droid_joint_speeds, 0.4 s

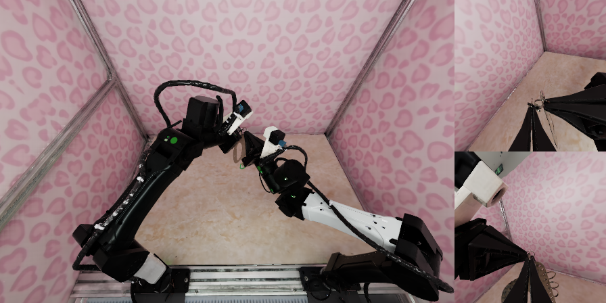R joints 47 83 57 46 18 7, 351 -5 401, 84 45 31, 52 -82 -21, 2. L joints -34 92 111 -46 8 24, 367 26 408, 65 -60 -46, -76 -58 -31, 2. Camera -49 60 800, 64 0 -77, -1 -100 -1

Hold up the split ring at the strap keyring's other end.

[0.00, 0.00, 0.01, -0.01, 0.00, 0.00, 1.00, 0.00, 0.00, 0.00, 0.00, 0.00, 0.00, 1.00]
